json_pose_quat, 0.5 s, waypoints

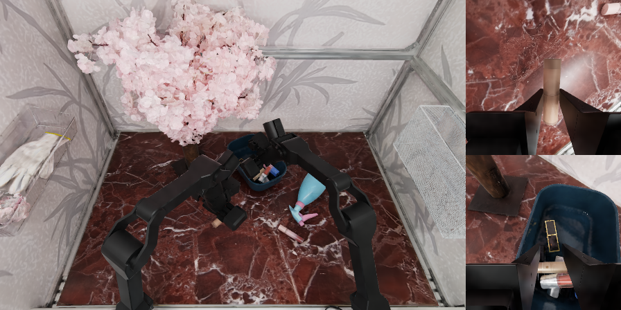R 510 -29 102, 44 42 -79, 69 -72 0, 29. L 281 84 106, -2 -16 -99, -68 -72 14, 16. Camera -113 56 874, 64 -1 -77, 0 -100 1
{"right": {"position": [0.510, -0.029, 0.102], "rotation": [0.121, -0.878, -0.352, -0.300], "gripper": 0.029}, "left": {"position": [0.281, 0.084, 0.106], "rotation": [0.080, 0.927, -0.367, 0.019], "gripper": 0.016}}

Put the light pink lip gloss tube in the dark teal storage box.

{"right": {"position": [0.498, -0.035, 0.116], "rotation": [0.126, -0.878, -0.352, -0.298], "gripper": 0.031}, "left": {"position": [0.284, 0.085, 0.120], "rotation": [0.080, 0.927, -0.367, 0.018], "gripper": 0.009}}
